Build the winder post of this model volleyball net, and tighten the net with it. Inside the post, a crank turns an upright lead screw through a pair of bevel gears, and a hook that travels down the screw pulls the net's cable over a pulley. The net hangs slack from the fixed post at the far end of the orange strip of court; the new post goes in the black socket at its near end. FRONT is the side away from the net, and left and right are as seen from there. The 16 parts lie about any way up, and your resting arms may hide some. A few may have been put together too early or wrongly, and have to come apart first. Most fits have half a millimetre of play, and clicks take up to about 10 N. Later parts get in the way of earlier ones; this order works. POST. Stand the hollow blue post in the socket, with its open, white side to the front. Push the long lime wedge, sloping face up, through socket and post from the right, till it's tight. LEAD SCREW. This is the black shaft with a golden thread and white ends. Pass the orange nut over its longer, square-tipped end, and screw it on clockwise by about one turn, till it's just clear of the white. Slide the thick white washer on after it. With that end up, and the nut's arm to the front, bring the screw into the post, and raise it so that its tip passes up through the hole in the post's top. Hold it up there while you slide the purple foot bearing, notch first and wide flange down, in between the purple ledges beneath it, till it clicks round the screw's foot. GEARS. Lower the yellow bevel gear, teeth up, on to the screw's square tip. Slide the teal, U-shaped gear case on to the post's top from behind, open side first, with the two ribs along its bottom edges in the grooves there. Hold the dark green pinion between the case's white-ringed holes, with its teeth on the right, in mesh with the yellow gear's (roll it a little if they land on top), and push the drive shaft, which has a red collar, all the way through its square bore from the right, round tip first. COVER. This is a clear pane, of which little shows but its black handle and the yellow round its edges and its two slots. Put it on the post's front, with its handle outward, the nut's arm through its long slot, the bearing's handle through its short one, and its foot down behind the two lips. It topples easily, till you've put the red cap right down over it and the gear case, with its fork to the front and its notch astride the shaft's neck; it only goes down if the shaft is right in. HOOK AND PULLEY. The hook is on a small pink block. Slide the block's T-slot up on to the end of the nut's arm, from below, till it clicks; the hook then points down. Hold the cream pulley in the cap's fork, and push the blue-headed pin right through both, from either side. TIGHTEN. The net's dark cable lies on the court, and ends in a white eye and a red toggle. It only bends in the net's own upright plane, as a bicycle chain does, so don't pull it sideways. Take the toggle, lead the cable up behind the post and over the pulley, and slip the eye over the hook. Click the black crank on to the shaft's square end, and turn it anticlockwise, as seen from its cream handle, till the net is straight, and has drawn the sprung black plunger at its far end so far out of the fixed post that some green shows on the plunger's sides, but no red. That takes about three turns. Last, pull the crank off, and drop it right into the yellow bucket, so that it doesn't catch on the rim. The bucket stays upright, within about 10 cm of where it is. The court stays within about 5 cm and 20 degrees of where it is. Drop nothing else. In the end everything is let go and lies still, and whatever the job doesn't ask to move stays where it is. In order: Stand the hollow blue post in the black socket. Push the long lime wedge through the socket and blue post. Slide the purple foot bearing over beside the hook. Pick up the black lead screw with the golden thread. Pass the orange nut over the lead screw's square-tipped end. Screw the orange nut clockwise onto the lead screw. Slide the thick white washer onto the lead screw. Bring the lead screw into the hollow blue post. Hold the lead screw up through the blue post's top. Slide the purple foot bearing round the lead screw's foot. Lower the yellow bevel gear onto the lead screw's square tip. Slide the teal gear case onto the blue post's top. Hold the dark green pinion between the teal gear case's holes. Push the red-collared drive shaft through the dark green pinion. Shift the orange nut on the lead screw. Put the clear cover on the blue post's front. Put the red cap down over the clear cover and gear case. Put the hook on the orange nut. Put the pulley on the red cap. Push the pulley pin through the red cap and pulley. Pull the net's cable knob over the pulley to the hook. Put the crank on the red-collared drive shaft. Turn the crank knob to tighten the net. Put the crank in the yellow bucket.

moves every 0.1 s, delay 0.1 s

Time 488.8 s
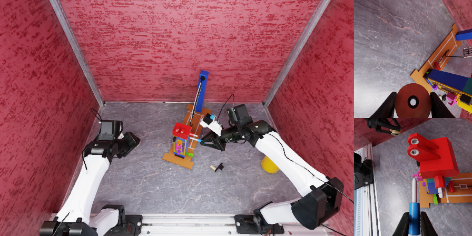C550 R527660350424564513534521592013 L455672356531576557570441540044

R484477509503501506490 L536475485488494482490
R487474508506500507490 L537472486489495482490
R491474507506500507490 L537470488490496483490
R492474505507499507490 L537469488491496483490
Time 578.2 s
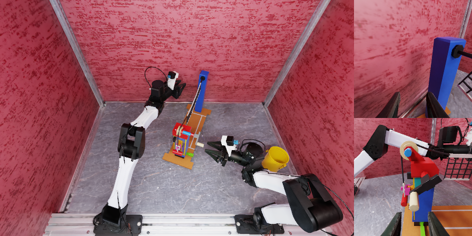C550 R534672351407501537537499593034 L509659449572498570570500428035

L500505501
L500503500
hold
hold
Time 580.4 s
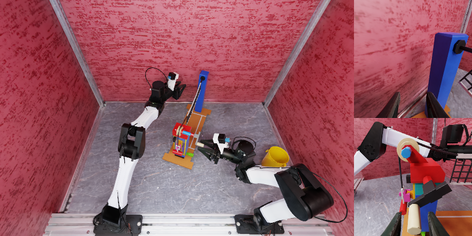C550 R527673354407501537537500593034 L510661449572500570570499428035

L500497500
L500497500
L500497500
L500497500
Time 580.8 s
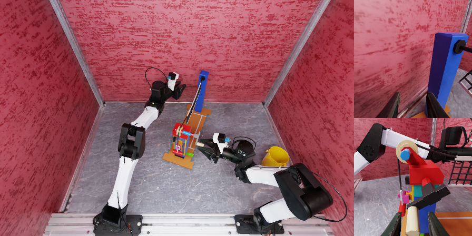C550 R526672355407500538538499593034 L510661449572500570570499428035

L500497500
R500501500500500500466 L500497500
R500500500500500500466 L500497500
R500500500500500500486 L500497500
R500500500500500500486 L500497500
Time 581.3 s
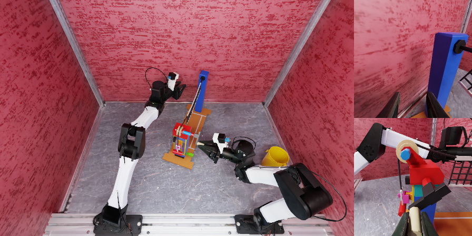C550 R526672355407500537537499593014 L510661449572500570570499428035

R500500500500500500486 L500497500
L500497500
L500497500
L499498500
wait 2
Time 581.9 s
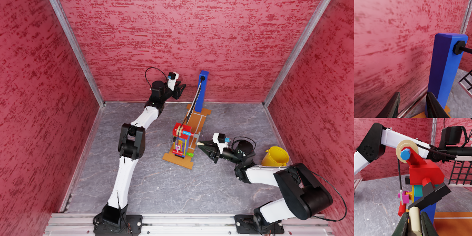C550 R526672355407500537537499593014 L510661449572499570570499428035

hold
R503504506
R506508513
R509508521
R510505524
R509495522
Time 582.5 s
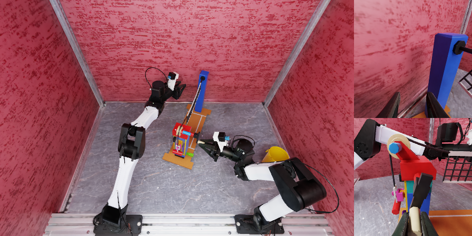C550 R528675359408501539539499592014 L510661449572499570570499428035

R508488520
R506482515
R505478511
R501476502498498499490
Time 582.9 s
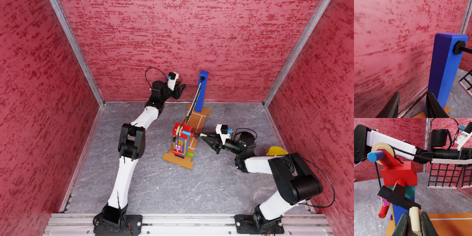C550 R531671367408499539539498592014 L510661449572499570570499428035

R500473497497499499490
R497472490
R494475484
R492485478
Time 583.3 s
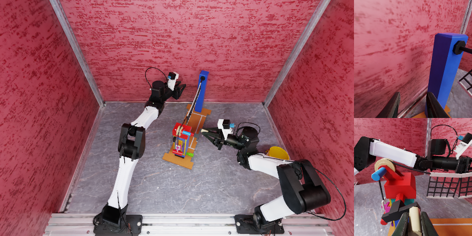C550 R531662366407499537537498593014 L510661449572499570570499428035

R491492475
R491502474
R490509474
R492518477
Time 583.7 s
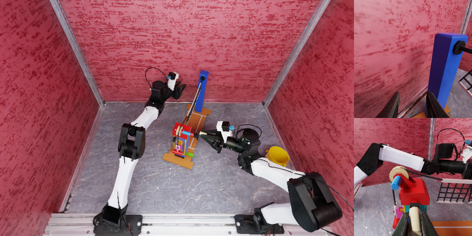C550 R528659359407500537537499593014 L510661449572499570570499428035

R493524480
R497529488
R500532496
R504531506
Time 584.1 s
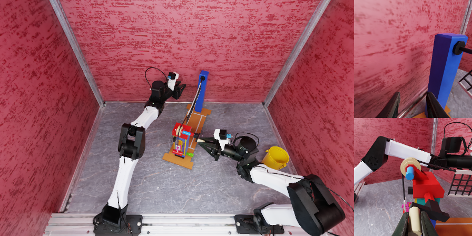C550 R526665353407500537537500593014 L510660449572499570570499428035

R506530512
R509524520
R510514523
R510500523503500500490
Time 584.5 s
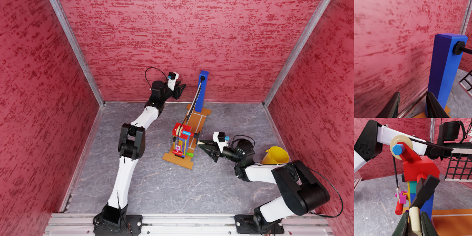C550 R528674358408502538538501592014 L510660449572499570570499428035

R509494522
R508486519
R507482516
R504478509
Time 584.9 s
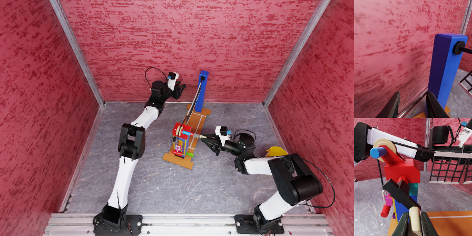C550 R531672366408500539539499592014 L510660449572499570570499428035

R502476503
R499475496
R497474491
R497483492
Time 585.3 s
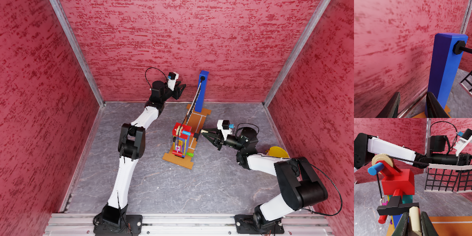C550 R531665367407499538538498593014 L510661449572499570570499428035

R498493495
hold
hold
hold
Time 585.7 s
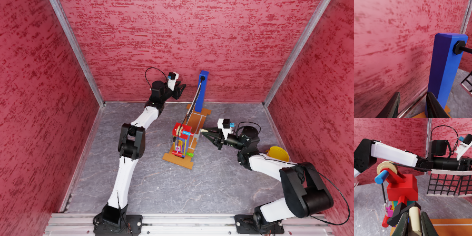C550 R531662366407500538538499593014 L510661449572499570570499428035

hold
R500498498
R500498498
R500498498
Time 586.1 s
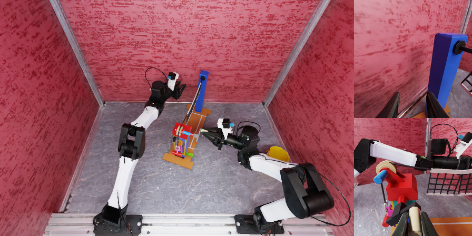C550 R531662366408501538538500592014 L510661449572499570570499428035

hold
hold
hold
R498495493
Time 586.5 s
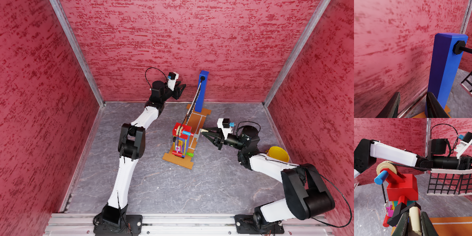C550 R531662366408501538538500592014 L510661449572499570570499428035

R495491488
R492492480
R491497476
R492507477
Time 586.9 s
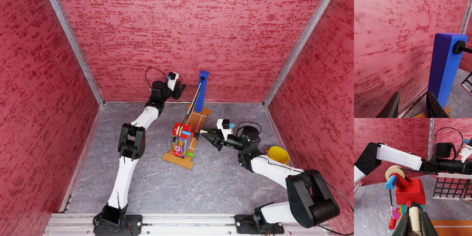C550 R528658360407501536536499593014 L510661449572499570570499428035

R492513479
R494519483
R495524486
R499528494
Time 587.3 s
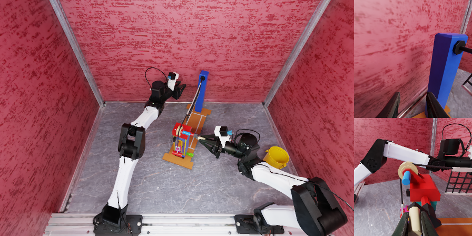C550 R526662354407502537537500593014 L510661449572499570570499428035

R502530501
R504530509
R507529515
R509523521
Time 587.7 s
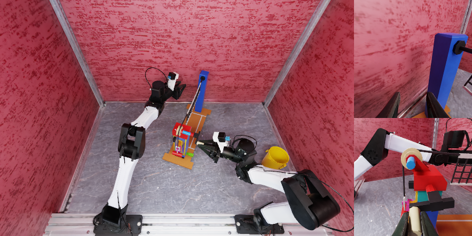C550 R526671354407501536536499593014 L510661449572499570570499428035

R511516525
R511503526
R510495526
R509487523
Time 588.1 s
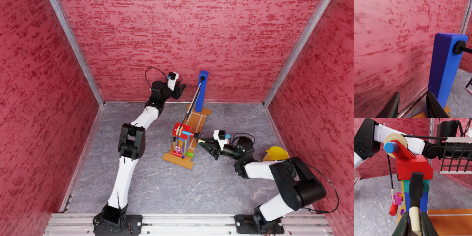C550 R529675360407502537537500593014 L510661449572499570570499428035

R509480523
R506474515
R504469509
R500470499
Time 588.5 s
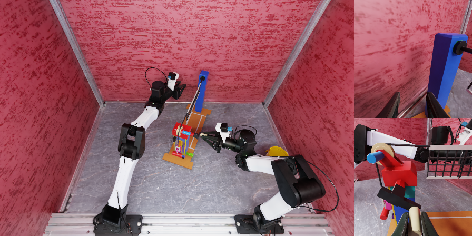C550 R531669367407502538538500593014 L510661449572499570570499428035

R498473493
R497480494
R498490496
R499497499
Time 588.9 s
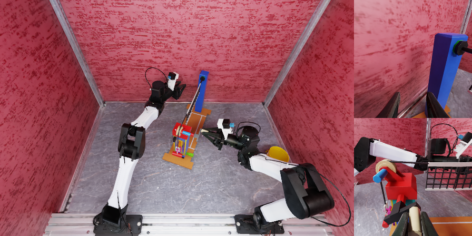C550 R531662366408501538538499592014 L510661449572499570570499428035

hold
hold
R498495495
R496492490
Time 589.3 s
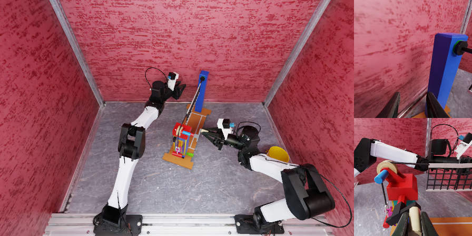C550 R531662366408501538538499592014 L510661449572499570570499428035

R494491486
R493492484
R494496485
R497500489
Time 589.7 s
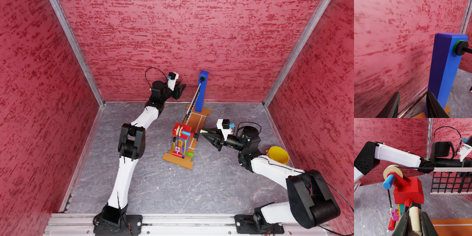C550 R529659363408501538538500593014 L510661449572499570570499428035

R497501489
R496502488
R496503487
R495504487
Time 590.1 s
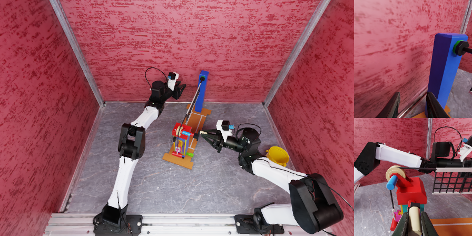C550 R528659360408501539539500592014 L510661449572499570570499428035

R497504490
R497504491
R497504492
R498504492
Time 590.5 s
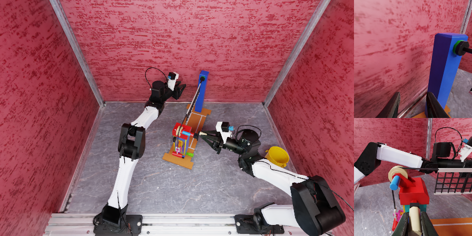C550 R528659359408501540540499592014 L510661449572499570570499428035

R498504492
R498504492
R498504493
R499503496
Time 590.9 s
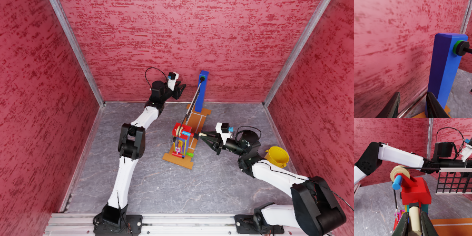C550 R528659358408501539539499592014 L510661449572499570570499428035

R500502499
hold
hold
hold
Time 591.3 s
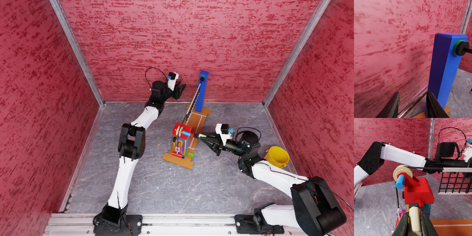C550 R527659357408501538538499592014 L510661449572499570570499428035

hold
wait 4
R500501501500500500522
R500501501500500500522
R500501501500500500519
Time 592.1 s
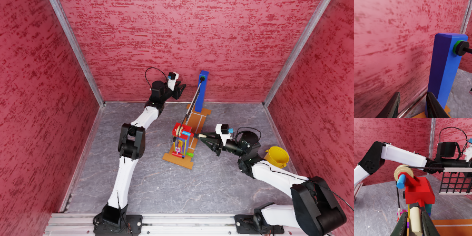C550 R527659357407501537537499593034 L510661449572499570570499428035

R501501503
R501501503
R501500502
hold
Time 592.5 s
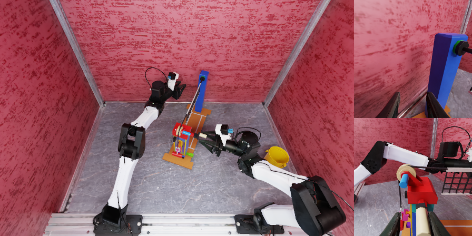C550 R527660356407501536536499593036 L510661449572499570570499428035

R501500502
R501500502
R501504504505502498500
R502507506510502496500
R502512507517502493500
R503515507522502491500
R503515507525502490500
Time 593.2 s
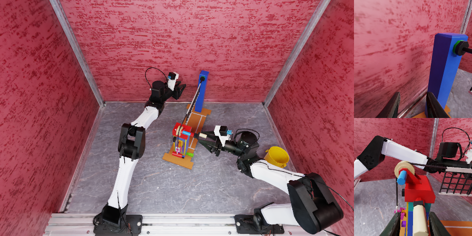C550 R527662358407501537537490592036 L510661449572499570570499428035

R503514508527501490500
R498508507521501493500
R494503505515500496500
R492498503510500498500
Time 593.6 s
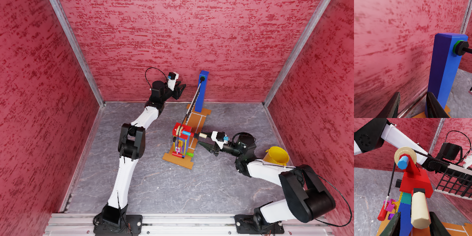C550 R527667361408501538536467587036 L510661449572499570570499428035

R491496503507500499500
R491496503505500499500
R490494505503500500500
R490493506503500500500
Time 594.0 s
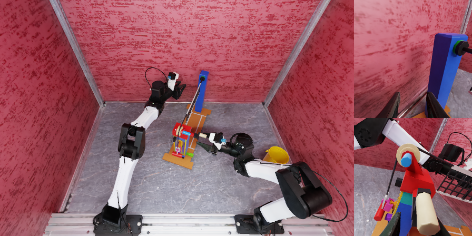C550 R525668361408501538535464586036 L510661449572499570570499428035

R491493506
R494494504
R496495503
R497495502
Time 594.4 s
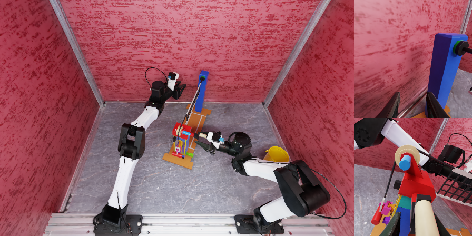C550 R523668361408501538535463586036 L510661449572499570570499428035

R497495502
R497495502
R497496502
R498499501
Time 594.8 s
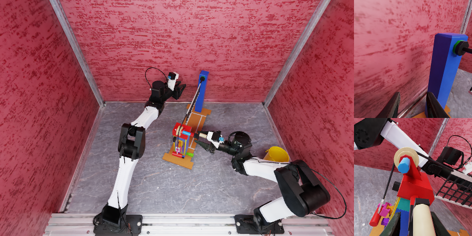C550 R523666362408500538535461585036 L510661449572499570570499428035

hold
R500503500
R500502500
hold
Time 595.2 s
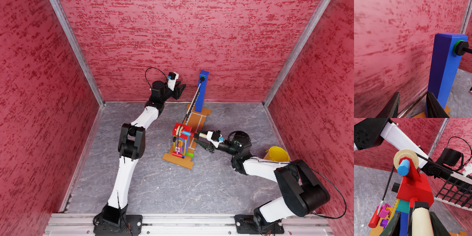C550 R523666362408500538535461585036 L510661449572499570570499428035

R500501500499500500464
R500501500500500500464
R500501500500500500483
R500501499500500500483
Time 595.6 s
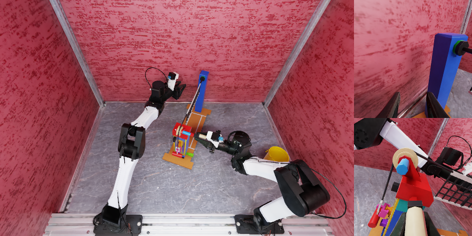C550 R523666362408500539536461585018 L510661449572499570570499428035

R500501499500500500483
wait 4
R504501499
R507501499
R507501498
R508501496
R510501495
R512501494
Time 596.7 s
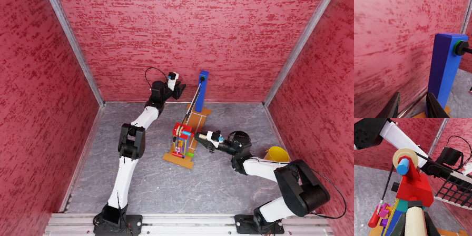C550 R523666362408500539536461585018 L510661449572499570570499428035

R514501494
R513501494
R510501495
R506501496
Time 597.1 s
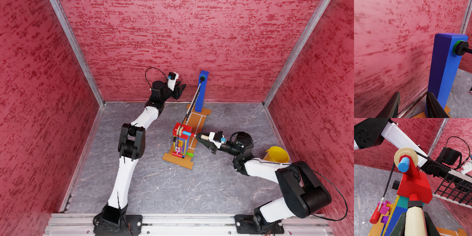C550 R525666361408500538535461585018 L510661449572499570570499428035

R505500496
R505500496
R505501496
R504501497
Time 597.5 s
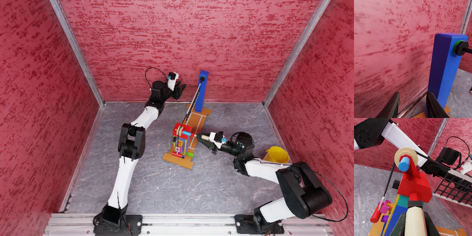C550 R526667361408500539536461585018 L510661449572499570570499428035

R502500498
hold
hold
hold
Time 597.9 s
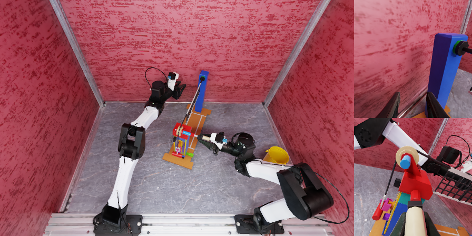C550 R526667361408500538535462585018 L510661449572499570570499428035

hold
hold
R500498500
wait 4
R509499497
R517499494
R531501493499506496490
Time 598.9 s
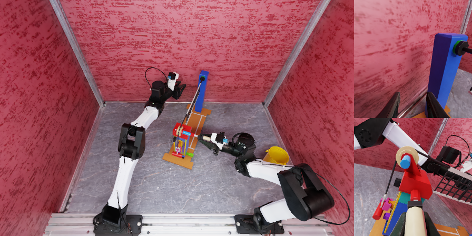C550 R528667360408500539536462585018 L510661449572499570570499428035

R537503493498511493490
R529505495498511492490
R530512498496513489490
R534521503492517486490
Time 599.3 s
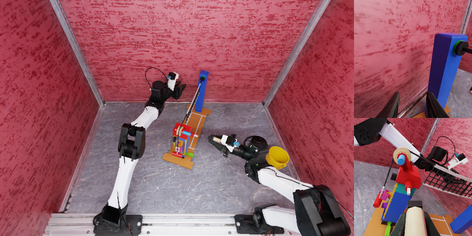C550 R538664357412503547541458581018 L510661449572499570570499428035

R543525505490520483490
R545524504490521481490
R545526503488520479490
R546524503487519478490
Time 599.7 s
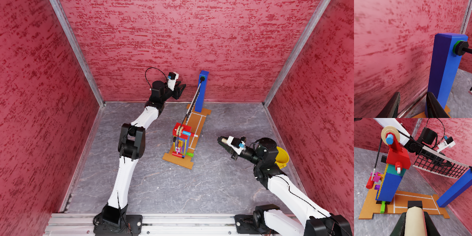C550 R551667357423517562550455574018 L510661449572499570570499428035

R547519503487517477490
R547518501487515477490
R547519498485513476490
R547519496485512476490
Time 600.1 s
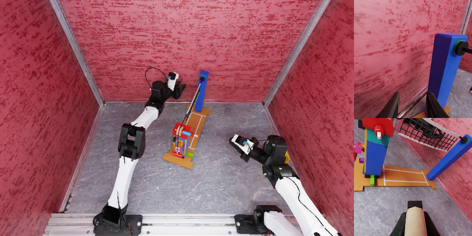C550 R566670359442537573554451568018 L510661449572499570570499428035

R547518494484510476490
R547518494482508476490
R547519494480506477490
R547518493479505477490
